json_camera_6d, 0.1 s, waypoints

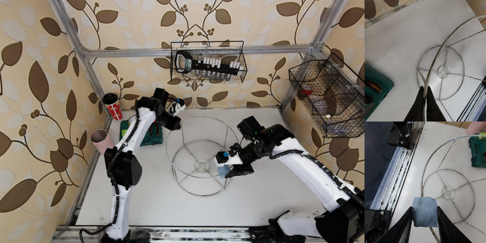R 166 186 696, -57 61 54, -23 -76 61, 43. L -20 27 883, 52 38 76, 70 32 -64, 4. Camera 879, -4 -66 -75
{"right": {"position": [0.166, 0.186, 0.696], "rotation": [-0.789, -0.228, -0.571, -0.228, -0.755, 0.615], "gripper": 0.043}, "left": {"position": [-0.020, 0.027, 0.883], "rotation": [0.488, -0.867, 0.099, 0.699, 0.320, -0.639], "gripper": 0.004}}

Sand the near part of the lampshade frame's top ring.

{"right": {"position": [0.131, 0.186, 0.693], "rotation": [-0.775, -0.387, -0.499, -0.042, -0.757, 0.652], "gripper": 0.000}, "left": {"position": [-0.019, 0.029, 0.884], "rotation": [0.475, -0.871, 0.124, 0.699, 0.288, -0.655], "gripper": 0.000}}
